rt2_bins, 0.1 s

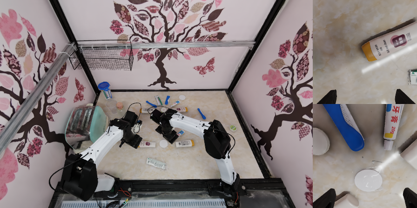R 277 4 63, 6 -3 -100, -70 -71 -2, 85. L 233 209 99, 15 -8 -99, -48 -88 0, 73. Camera -127 63 881, 64 0 -77, -1 -100 -1

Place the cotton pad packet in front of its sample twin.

0 126 130 128 128 129 129 17 128 128 128 128 128 128 50
